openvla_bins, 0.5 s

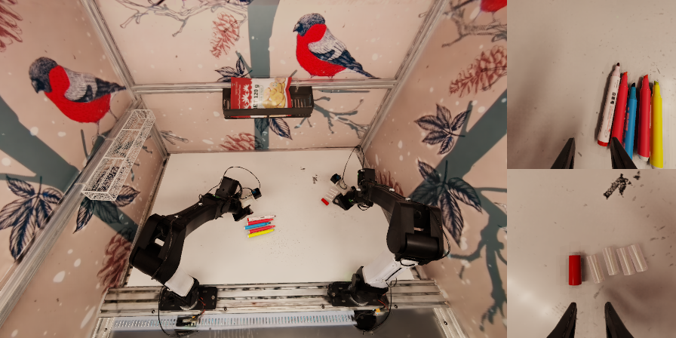R 386 144 946, -26 25 93, 81 -46 35, 28. L -19 174 888, 55 27 79, 39 75 -53, 31. Camera 881, -1 -64 -77

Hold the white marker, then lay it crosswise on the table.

128 128 127 129 128 127 74 132 139 140 118 140 148 76
